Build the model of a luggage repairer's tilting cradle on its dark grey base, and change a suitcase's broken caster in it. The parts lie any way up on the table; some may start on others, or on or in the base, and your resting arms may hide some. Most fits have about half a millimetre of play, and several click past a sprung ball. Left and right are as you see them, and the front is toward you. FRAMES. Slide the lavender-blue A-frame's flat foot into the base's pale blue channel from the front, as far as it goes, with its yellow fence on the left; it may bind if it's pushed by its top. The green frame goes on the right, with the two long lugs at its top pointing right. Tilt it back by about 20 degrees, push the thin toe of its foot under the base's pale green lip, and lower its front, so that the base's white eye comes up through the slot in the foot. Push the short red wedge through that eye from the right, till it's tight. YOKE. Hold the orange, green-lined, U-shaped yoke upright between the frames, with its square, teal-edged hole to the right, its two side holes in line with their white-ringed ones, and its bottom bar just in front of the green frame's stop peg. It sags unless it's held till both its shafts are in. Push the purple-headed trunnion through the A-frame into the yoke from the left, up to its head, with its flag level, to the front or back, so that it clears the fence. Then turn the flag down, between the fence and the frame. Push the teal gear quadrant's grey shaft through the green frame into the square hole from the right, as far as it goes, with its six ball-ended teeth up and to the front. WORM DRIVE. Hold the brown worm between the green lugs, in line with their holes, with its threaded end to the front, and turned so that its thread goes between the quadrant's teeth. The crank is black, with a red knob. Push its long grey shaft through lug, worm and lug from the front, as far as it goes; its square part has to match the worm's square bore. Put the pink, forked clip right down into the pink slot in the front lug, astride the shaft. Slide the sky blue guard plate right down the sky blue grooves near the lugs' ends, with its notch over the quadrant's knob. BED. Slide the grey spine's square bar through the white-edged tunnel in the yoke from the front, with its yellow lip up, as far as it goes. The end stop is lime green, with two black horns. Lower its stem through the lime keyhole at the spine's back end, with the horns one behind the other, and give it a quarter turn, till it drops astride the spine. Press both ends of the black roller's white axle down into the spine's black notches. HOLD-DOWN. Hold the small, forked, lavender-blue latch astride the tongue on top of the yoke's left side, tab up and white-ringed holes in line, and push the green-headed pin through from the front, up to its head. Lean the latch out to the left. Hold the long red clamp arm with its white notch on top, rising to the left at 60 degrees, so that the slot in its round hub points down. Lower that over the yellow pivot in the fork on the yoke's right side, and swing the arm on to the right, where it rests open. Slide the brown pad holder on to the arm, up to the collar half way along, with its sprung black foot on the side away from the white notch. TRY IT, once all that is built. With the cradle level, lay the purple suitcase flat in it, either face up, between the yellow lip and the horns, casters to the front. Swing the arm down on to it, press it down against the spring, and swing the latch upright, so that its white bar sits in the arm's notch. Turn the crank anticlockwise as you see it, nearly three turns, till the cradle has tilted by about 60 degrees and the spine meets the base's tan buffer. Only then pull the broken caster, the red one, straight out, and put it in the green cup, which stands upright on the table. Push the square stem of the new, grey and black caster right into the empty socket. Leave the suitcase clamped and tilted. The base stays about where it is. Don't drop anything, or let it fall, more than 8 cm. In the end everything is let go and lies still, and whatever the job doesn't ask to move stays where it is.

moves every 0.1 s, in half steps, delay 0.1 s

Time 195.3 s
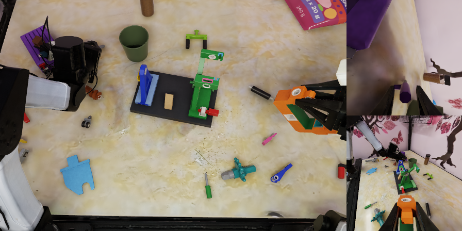C566 R563620312417529547550501587028 L446673379501549587532417546027

L500500500500500500484
L500500500500500500486
L500500500500500500486
L500500500500500500486
L499486496498500500490
L499472492494500501490
L499446494498500500490
L500422498502500500490
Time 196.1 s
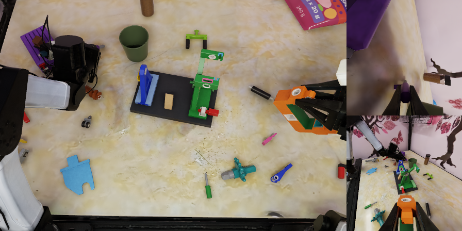C566 R563620312417529547550501587028 L446673379500551586532418548015

L500426502
L500444502
L500470498
L497484494
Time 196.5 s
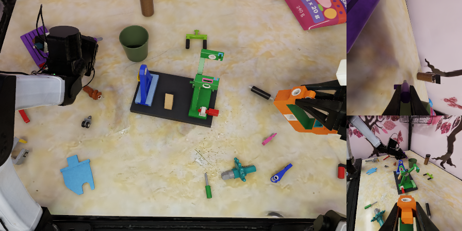C566 R563620312417529547550501587028 L446666379501549587532418547015

L499480496
L500478498
L500476498
L500480500
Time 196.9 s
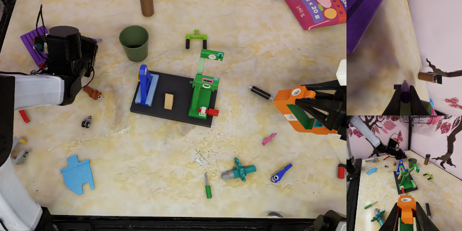C566 R563620312417529547550501587028 L446665379501550586532418547015

L500490500
hold
L500504498
L500504498
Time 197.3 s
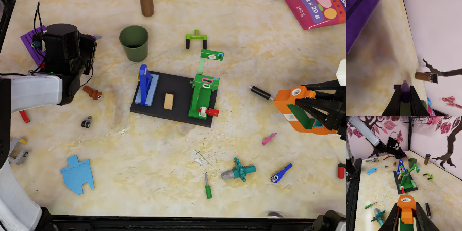C566 R563620312417529547550501587028 L446663379501549587532417546015

L500504498
L500504498
L500504498
L500504498
L500504498
L500504498
L500504498
hold
L500504498
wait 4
R498486498494500501490
R498470496490500501490
R492446501483498496490
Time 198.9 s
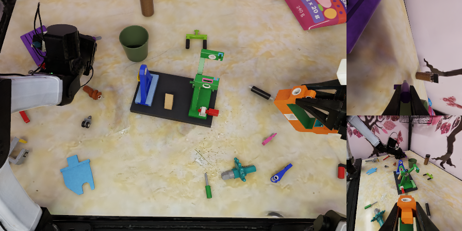C566 R563618312417529548550500587028 L446663379501549587532417546015

R485436506477496493490
R454456532465488478490
R424482554453480466490
R400508567452478458490
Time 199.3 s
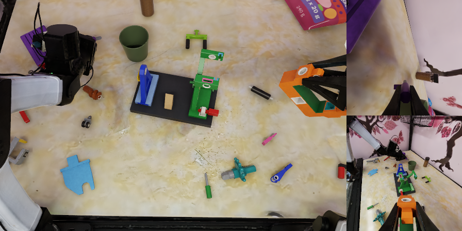C566 R559606316417537542545500589028 L446663379501549587532417546016

R396520572458484453490
R391528558466492454490 L503506492493514511490
R387524549474496455490 L506512481487526522490
R384526537483500460490 L506510465480546535490
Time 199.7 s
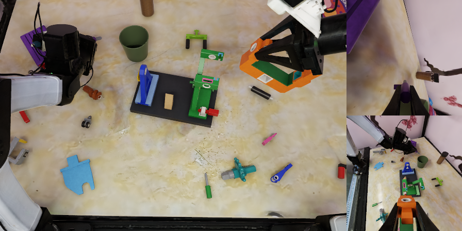C566 R538604327422559522531506595028 L446664378502550587535419546016

R381526531489502461490 L508504451479560543490
R378530522493504465490 L508490434482576549490
R375528516498506466490 L512486422483588553490
R373528504502508471490 L518484407488596550490
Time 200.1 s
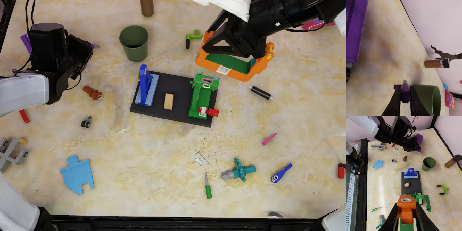C566 R515605331431571515526504597028 L445663372513558580562432539016

R373526498505508475490 L523482396492602547490
R374536490507508479490 L528474386499606540490
R374546490510506483490 L533468377504608534490
R401586497506506483490 L537456368515608526490
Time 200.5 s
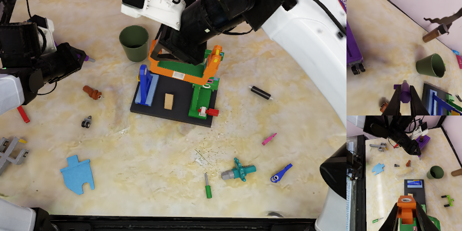C566 R492607327438577515523500597028 L444658358532564570586450506016

R421614512504506485490 L541448362523608519490
R458640519498506486490 L546436359534604512490
R482658520496504484490 L548428357541600505490
R499632522496504486490 L551420360548590498490
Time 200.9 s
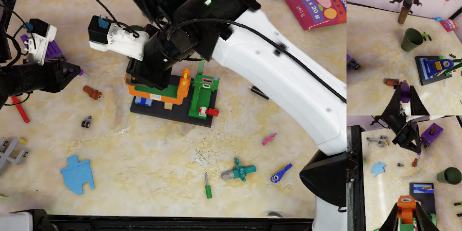C566 R482623323445583511522501598028 L446648341554561558584464459016

R506594528499502490490 L549412365553582491490
R501548538505502495490 L547414377555570487490
R504530544506502497490 L544416389553560485490
R503526538 L540426406546546484490
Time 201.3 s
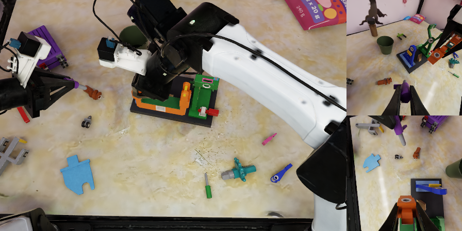C566 R483636325449586508524505597028 L449636325572547550563484424016

R500520534 L534434419540536483490
R497512525506498499490 L526448438530526482490
R498510514 L520460453520518483490
R497512508 L518474467508512485490
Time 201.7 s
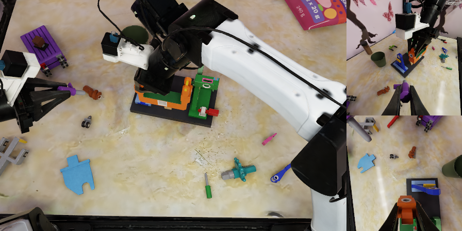C566 R484638329450586510525504597028 L452627316581535548551501414016

R497512508 L515482476502508486490
R497512508 L514486482498506486490
R497512508 L512488484494506487490
R497512508 L512488484494504487490
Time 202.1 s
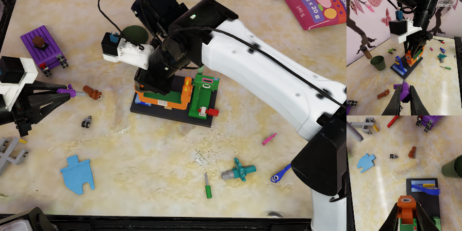C566 R484638329450586510525504597028 L453626314582532547548505413016

R497510506 L510488487494504487490
R499510506 L509488489495504489490
R501508504 L507492493495502493490
R500504502 L503494496
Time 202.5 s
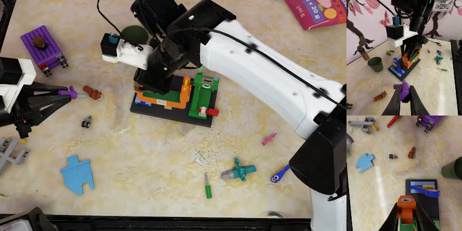C566 R483639330449586510524503597028 L454625312584529545547501412016

hold
hold
L499498504
L499498504
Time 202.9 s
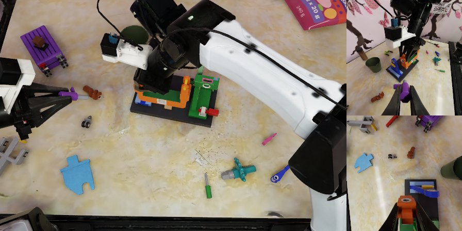C566 R483639330450586511524502597028 L454624312585528544547499411016

L499498504
L499498504
hold
hold
hold
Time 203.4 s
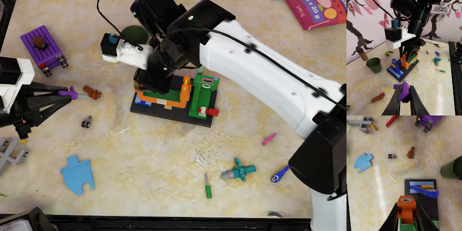C566 R483639330450586511524502597028 L454624312585528545546500411016

hold
hold
hold
hold
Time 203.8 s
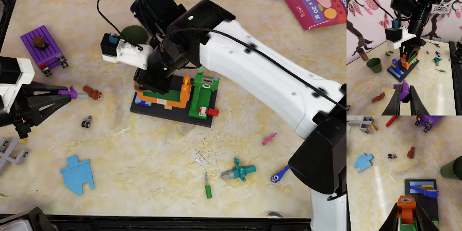C566 R483639330450586511524502597028 L454624312585528545547500411016

hold
R505502505
R507502511
R508502517
R509502523
R509496525
R505490526
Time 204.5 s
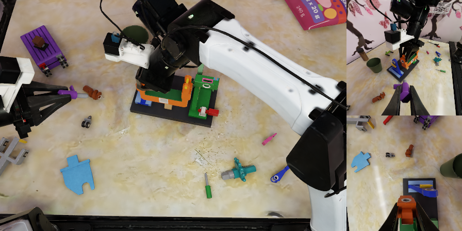C566 R485641332451587511525502597028 L454624312585528545547500412016

R505484524
R505484522
R507488519
R506490517
